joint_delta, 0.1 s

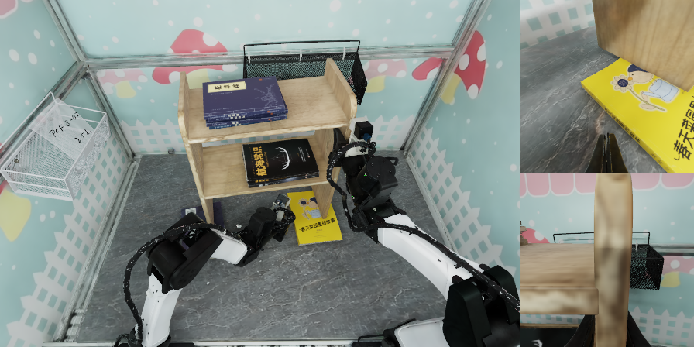R joints 19 80 56 39 10 -3, 439 -183 387, 96 15 24, 15 -99 1, 23. L joints -44 121 57 40 -9 1, 406 -44 46, 76 -50 -41, -58 -81 -8, 0. Camera -133 17 877, 66 1 -75, 0 -100 -2

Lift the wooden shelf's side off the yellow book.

R495511509479493494477 L513512517479511508501
